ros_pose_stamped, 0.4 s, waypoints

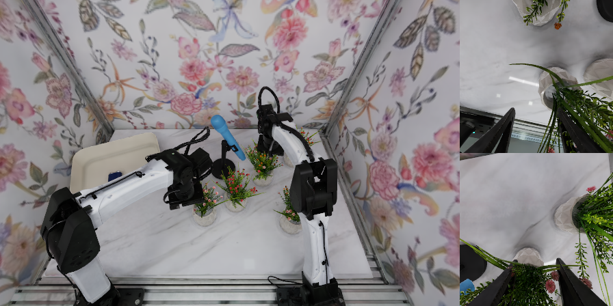R 508 -238 124, 32 -19 -93, -27 -96 10, 57. L 270 82 129, 6 4 -100, 27 -96 -3, 63. Camera -58 -59 794, 64 0 -77, -1 -100 0
right_pose: {position: {x: 0.5075, y: -0.2376, z: 0.1243}, orientation: {x: 0.974, y: -0.127, z: 0.172, w: 0.076}}
right_gripper: {position: 0.0574}
left_pose: {position: {x: 0.2698, y: 0.0822, z: 0.1289}, orientation: {x: -0.990, y: -0.135, z: -0.033, w: 0.017}}
left_gripper: {position: 0.0628}

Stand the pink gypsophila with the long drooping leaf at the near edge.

right_pose: {position: {x: 0.5057, y: -0.2428, z: 0.1300}, orientation: {x: 0.972, y: -0.148, z: 0.176, w: 0.053}}
right_gripper: {position: 0.0620}
left_pose: {position: {x: 0.2743, y: 0.0754, z: 0.0822}, orientation: {x: -0.989, y: -0.126, z: 0.017, w: 0.075}}
left_gripper: {position: 0.0620}
